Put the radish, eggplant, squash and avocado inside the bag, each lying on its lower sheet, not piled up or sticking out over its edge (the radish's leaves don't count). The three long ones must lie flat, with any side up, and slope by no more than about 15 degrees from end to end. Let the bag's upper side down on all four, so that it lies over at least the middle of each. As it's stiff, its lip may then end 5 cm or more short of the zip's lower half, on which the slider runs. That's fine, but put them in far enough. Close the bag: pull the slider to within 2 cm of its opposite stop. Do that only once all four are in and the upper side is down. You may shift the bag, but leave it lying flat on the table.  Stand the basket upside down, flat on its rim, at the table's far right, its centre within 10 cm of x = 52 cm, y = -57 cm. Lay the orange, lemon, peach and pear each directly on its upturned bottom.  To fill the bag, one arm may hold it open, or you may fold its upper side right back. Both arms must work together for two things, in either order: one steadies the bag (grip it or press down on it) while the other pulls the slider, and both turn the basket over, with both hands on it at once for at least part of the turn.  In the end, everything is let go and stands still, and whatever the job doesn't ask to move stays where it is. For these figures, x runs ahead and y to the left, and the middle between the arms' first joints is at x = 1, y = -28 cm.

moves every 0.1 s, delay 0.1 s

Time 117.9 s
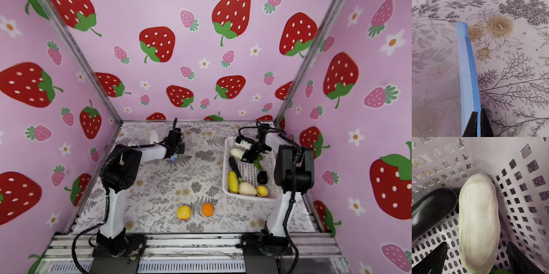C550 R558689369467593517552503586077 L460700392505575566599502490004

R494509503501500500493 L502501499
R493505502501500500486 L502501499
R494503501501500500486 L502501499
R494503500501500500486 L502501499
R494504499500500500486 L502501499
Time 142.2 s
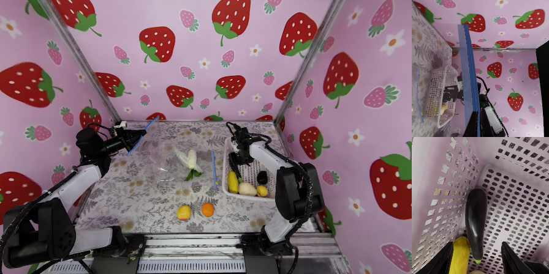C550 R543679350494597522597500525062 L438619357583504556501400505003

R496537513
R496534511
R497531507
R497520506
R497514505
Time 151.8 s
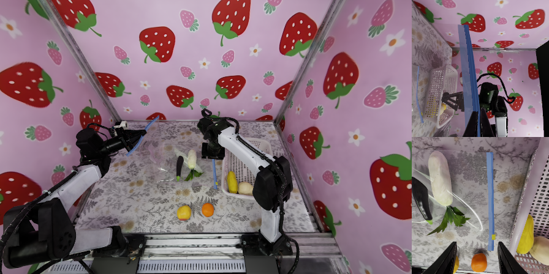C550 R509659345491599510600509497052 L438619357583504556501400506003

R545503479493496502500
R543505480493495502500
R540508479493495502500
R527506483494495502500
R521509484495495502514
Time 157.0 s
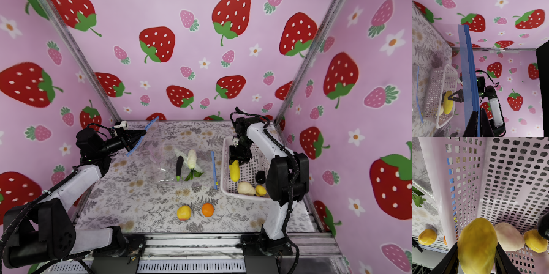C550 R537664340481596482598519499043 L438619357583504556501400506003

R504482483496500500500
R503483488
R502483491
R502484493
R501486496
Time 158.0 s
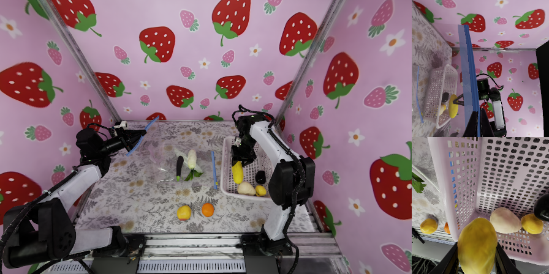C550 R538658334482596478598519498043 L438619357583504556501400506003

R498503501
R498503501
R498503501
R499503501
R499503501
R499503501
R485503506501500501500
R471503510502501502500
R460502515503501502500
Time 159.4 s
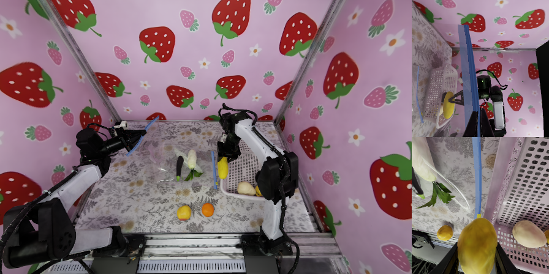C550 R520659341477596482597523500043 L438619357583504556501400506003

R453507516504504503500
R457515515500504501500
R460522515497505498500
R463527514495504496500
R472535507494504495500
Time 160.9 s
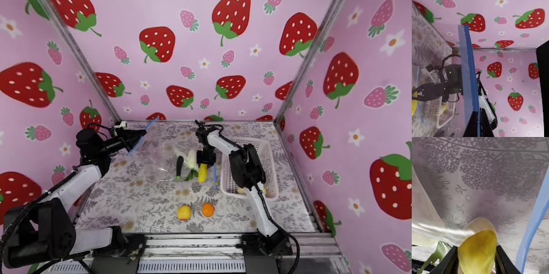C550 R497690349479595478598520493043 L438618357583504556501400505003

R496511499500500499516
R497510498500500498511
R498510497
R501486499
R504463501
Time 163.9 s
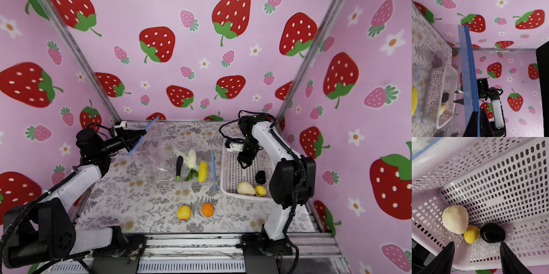C550 R551661341505599486552510585058 L437619357583504556501400506003

R545498493505476494516
R539499495505478495509
R529498497505482496500
R524499498505484496519
R520499499504486496519
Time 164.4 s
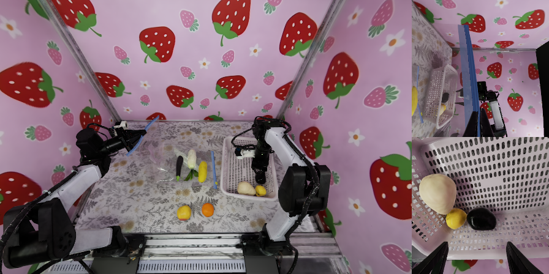C550 R564663338511599490531506595079 L437619357583504556501400506003

R519499498504488496510
R517498498504490496500
R516498497503492497500
R515497497503493497500
R515497498503493497500
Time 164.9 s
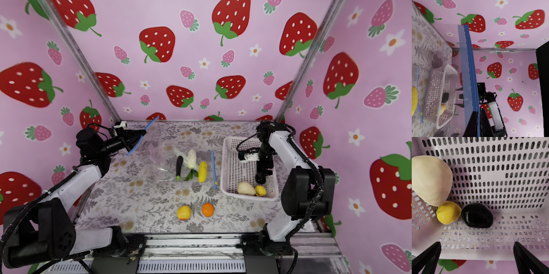C550 R568665338512599494519504598093 L437619357583504556501400506003

R515498497503493496500
R512496497503495496500
R510494497502497496500
R508493498502498497500
R507493497502499497500
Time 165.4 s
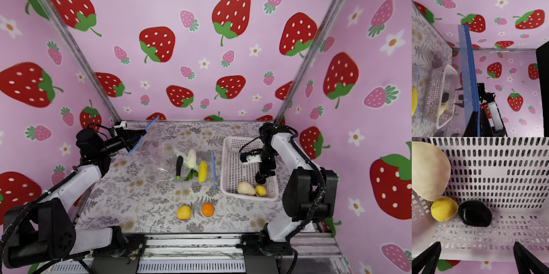C550 R570666338513599495513503599093 L437619357583504556501400506003

R507493497502499497500
R507493497502500497500
R506494497501500497500
R504497497
R502500497
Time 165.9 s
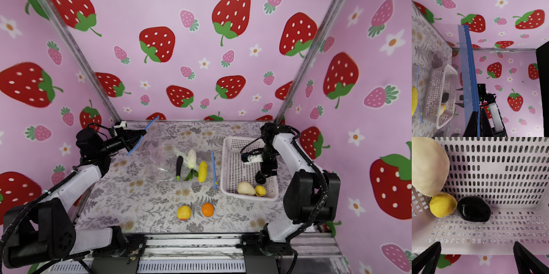C550 R572665338515599498512500599093 L437619357583504556501400506003

R501500497
R500500498
hold
hold
R500515499499494498495
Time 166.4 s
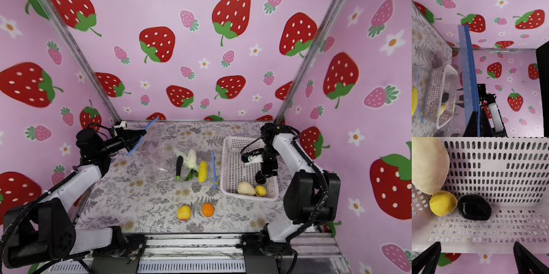C550 R572665338516599497512501599093 L437619357583504556501400506003

R501530499498488495495
R501532501498488495500
R501534507501489495500
R500537513503490496500
R500534511502492497500
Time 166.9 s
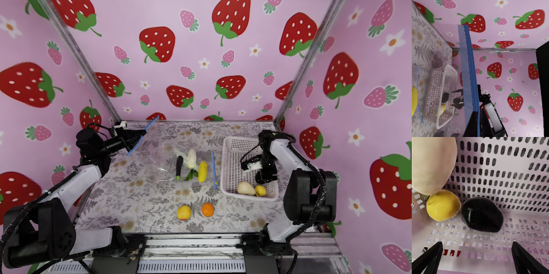C550 R573674334520598494503505600089 L437619357583504556501400506003

R500534512502494498500
R501535513503496499500
R500533510502497500500
R501530509
R500520510502499500495
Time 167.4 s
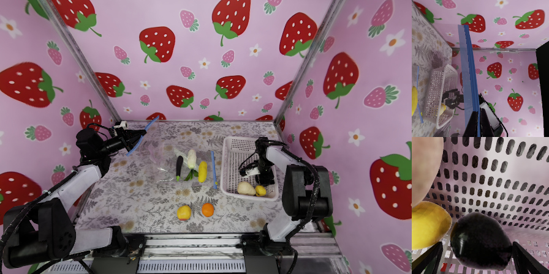C550 R574685335523597496498504600089 L437619357583504556501400506003

R498516507501499500495
R498512505500500500490
R498510504499500501490
R498509503499500500490
R498509503499500500490
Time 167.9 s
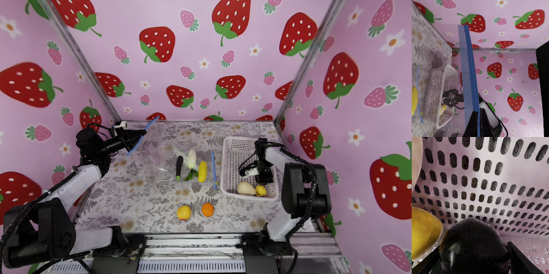C550 R574688336523597498497503600074 L437619357583504556501400506003

R496486503500500500490
R495464503500500500490
R495444503500500500490
R494430500500500500490
R495425493499500500495
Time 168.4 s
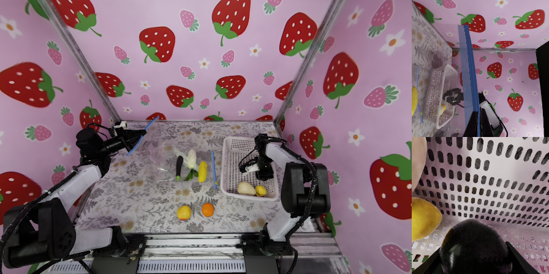C550 R573680339523597499497502600069 L437619357583504556501400506003

R496424487498500500495
R497447484496500500495
R497470482495500500505
R497487482495500500500
R498491487
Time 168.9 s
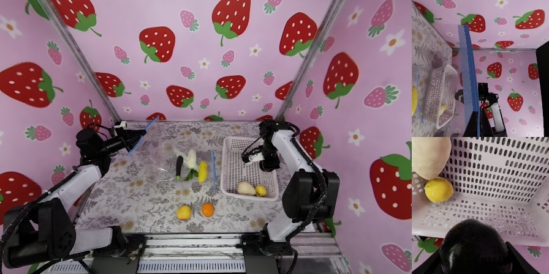C550 R573660340523597499497502600070 L437619357583504556501400506003

R498491492
R498491494
R498491496
R498492498
R499494500
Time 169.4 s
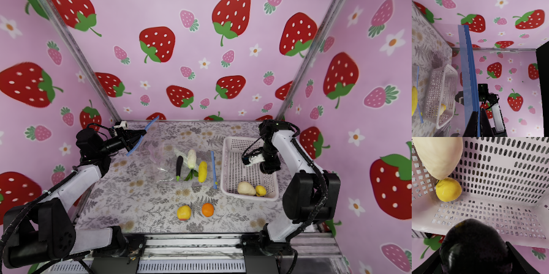C550 R572659337523597496497505600070 L437619357583504556501400506003

R500497502
hold
hold
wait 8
R485501501501501501500
R470501501
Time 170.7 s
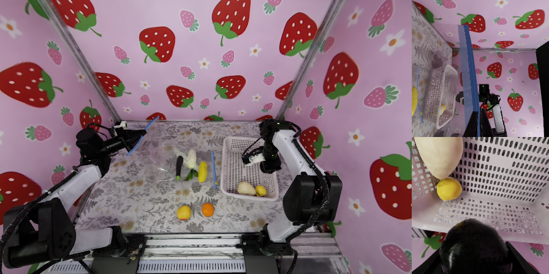C550 R572658337523597497497504600070 L437619357583504556501400506003

R457501501502502502500
R468501500501503502500
R470502498500505503500
R466503497499506503500
R458504497499506503500
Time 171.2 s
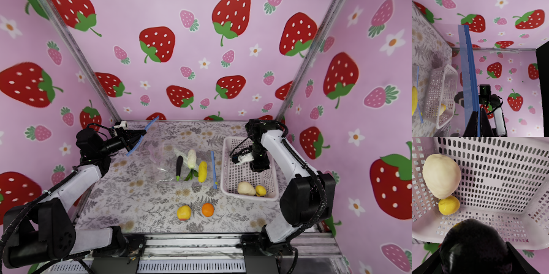C550 R559657338522597502496499600070 L437619357583504556501400506003

R466505497498504503500
R468506496498505503500
R466506496498506503500
R457505497499506503500
R465506497498504503500
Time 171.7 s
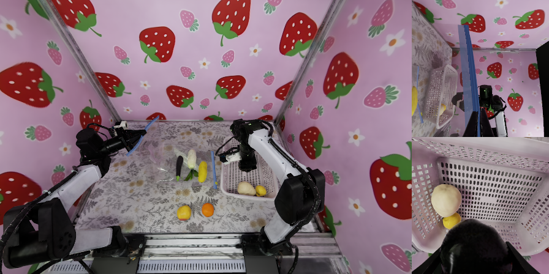C550 R545657339521598504499497600070 L437619357583504556501400506003

R467506497498505503500
R466506497498506503500
R458505498498506503500
R466506496497504502500
R467506495497505502500
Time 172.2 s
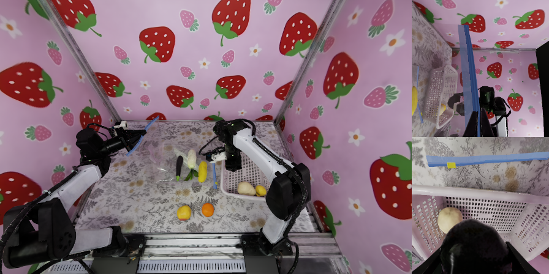C550 R530657340518598506500494600070 L437619357583504556501400506003

R467506495497506502500
R459505497498506502500
R467507495498504502500
R468508494497504502500
R467509495497505502500
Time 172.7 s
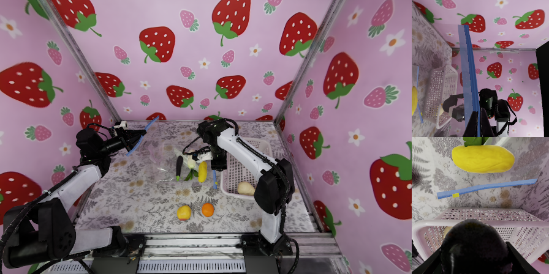C550 R516657340516598507503492600070 L437619357583504556501400506003

R458509498498505502500
R467510496498504502500
R468513494497504502500
R468514495497505503500
R459515499498505504500
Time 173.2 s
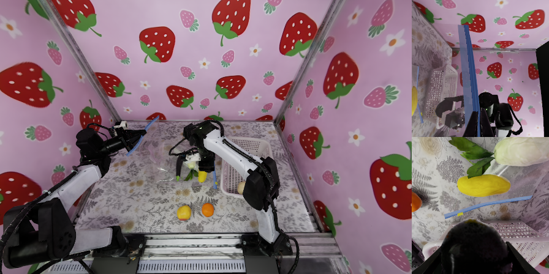C550 R504658339515599508505491599070 L437619357583504556501400506003

R468515496497504503500
R468519495497504503500
R467520496497505503500
R459523499499505504500
R467520497498504503500
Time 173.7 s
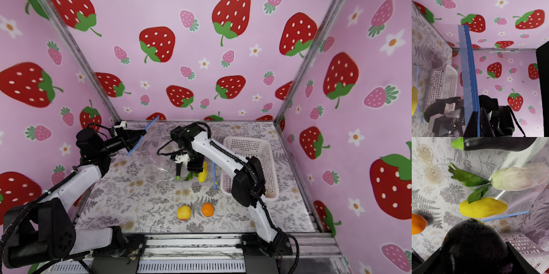C550 R490662340511599509510490599070 L437619357583504556501400506003

R473528496496504501500
R475533498495504500500
R473539500495504499500
R480548496492503496500
R489552494490502493500
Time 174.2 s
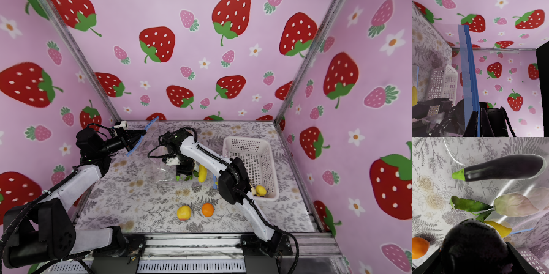C550 R480670341511599508513491599070 L437619357583504556501400506003

R497551493489502492500
R500543494491502494500
R502535494493501497500
R502522494495501499500
R500516496497501500500
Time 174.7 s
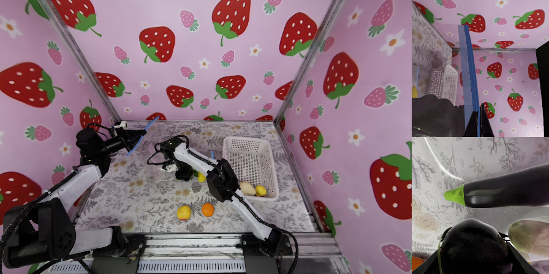C550 R477687340519598500514498599070 L437619357583504556501400506003

R499511497497501501516
R499511497497501501516
R500510496497501500511
R501510496497501500500
R499487496499501502500
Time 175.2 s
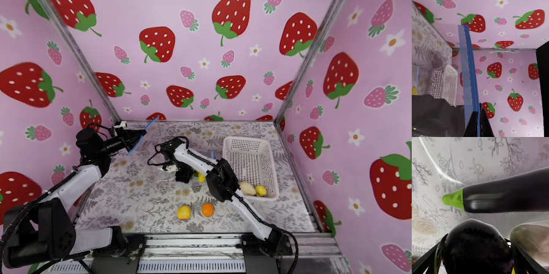C550 R477688340519598500514497599085 L437619357583504556501400506003

R496463496501501504500
R504442496504501509500
R512427495507500513500
R528436489503500510500
R531446493501500509500
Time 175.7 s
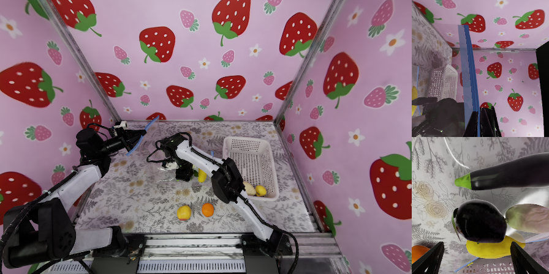C550 R479676338515599503514495599085 L437619357583504556501400506003

R535464497498501506500
R528484499496500502500
R530490495495499501500
R533487491494498501500
R541481488494498502500
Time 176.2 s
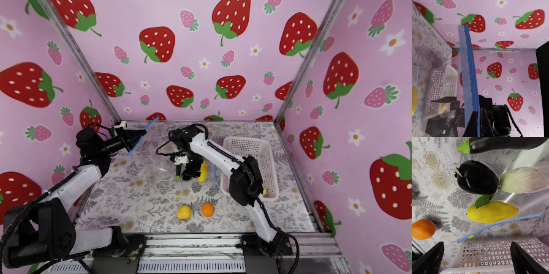C550 R490665338511599502517496599085 L437619357583504556501400505003

R531479493497499503500
R534482492497499504500
R536488490497498503500
R542492487496498503500
R531491494498499504500
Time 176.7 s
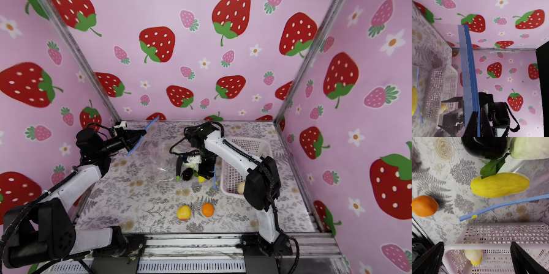C550 R506661333512599495517503598085 L437619357583504556501400505003

R530491495499499505500
R531494494499498505500
R540497490498498505500
R531495493499498505500
R530494494500498505500
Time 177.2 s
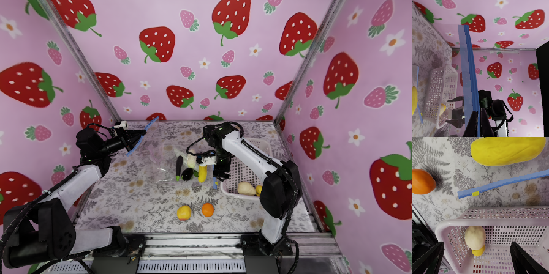C550 R522660331510599492519506598085 L437619357583504556501400505003

R531496493499497505500
R538499490498497505500
R531498493499498504500
R530497493499497504500
R531498492499496504500
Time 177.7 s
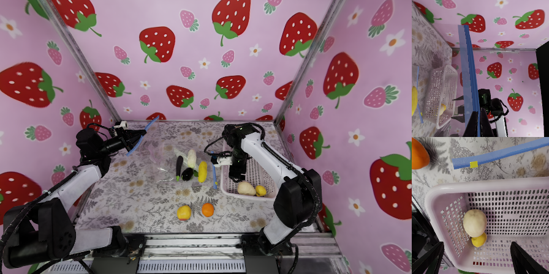C550 R536659328508599490520508598085 L437619357583504556501400505003

R538500489497497504500
R531499491498498504500
R530500491498496504500
R532503489498496504500
R536505487497496504500
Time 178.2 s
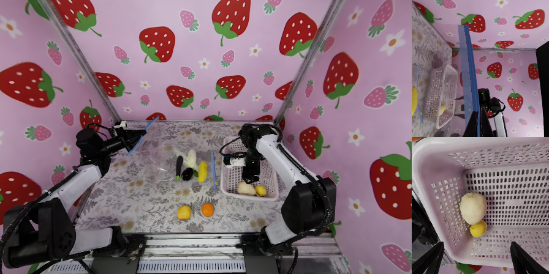C550 R550659326506599488520510597085 L437619357583504556501400505003

R530503490498497504500
R523505492499496504495
R519507493500495504495
R518508492500496504490
R516506494500497504493
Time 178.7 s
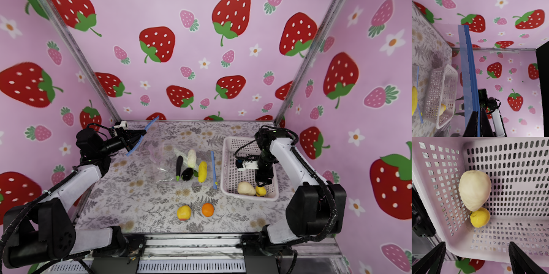C550 R562662323504599485520514597079 L437619357583504556501400505003

R512505496500497504500
R508504496500497503500
R507505495500498503500
R506505495500498503500
R507504495500499503500
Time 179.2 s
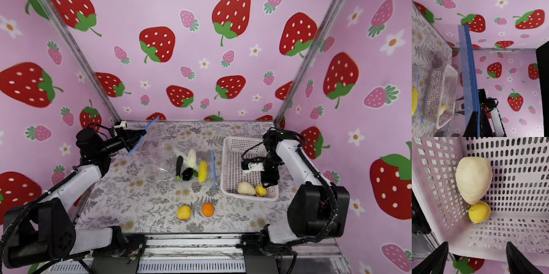C550 R567664322502599485519514597074 L437619357583504556501400505003

R507503496500499503500
R505502496500499503500
R502502496500499503500
R499501496500498503500
R498501495
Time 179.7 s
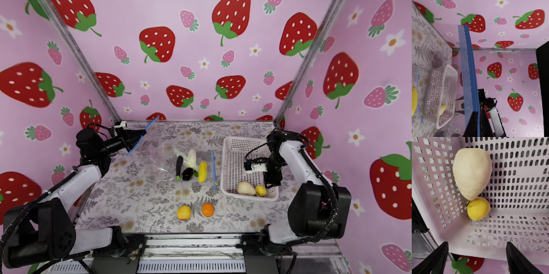C550 R570665322502599486518514597074 L437619357583504556501400505003

R498501495
R498501495
R498500497
R499499498
hold
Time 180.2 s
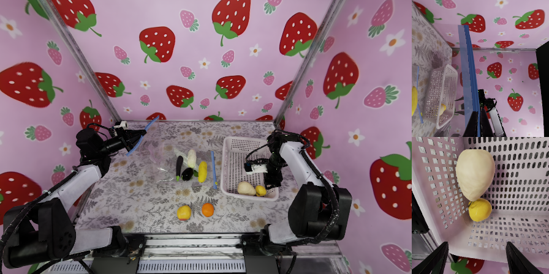C550 R569665321500599486517514598074 L437619357583504556501400505003

hold
hold
hold
R500515499 L514500498501500505498
R500530499 L528500496501500510498
R500538500 L535499496501500512498
